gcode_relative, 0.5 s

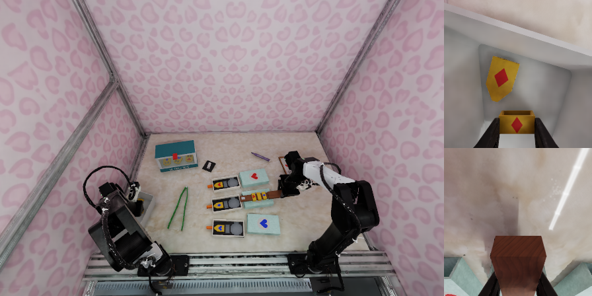R 292 -227 50, -2 21 -98, -99 -12 0, 34. L 222 463 36, 28 0 -96, -1 -100 0, 35. Camera -112 66 893, 64 0 -77, -1 -100 0

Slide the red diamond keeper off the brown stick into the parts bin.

T1 G91 G1 X0.3 Y0.0 Z0.0 A0.0 B0.0 C0.0 S0.0
T2 G91 G1 X0.5 Y0.5 Z0.9 A0.0 B0.0 C0.0 S0.0
